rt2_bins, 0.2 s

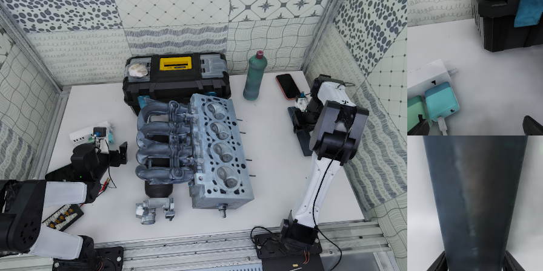R 405 -472 16, -1 0 -100, 2 -100 0, 50. L 377 259 66, 89 -12 -44, -15 -99 -5, 88. Camera -90 -45 826, 53 -3 -85, -8 -100 -1

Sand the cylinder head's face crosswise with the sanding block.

0 128 128 128 128 128 128 64 128 128 128 128 128 128 0
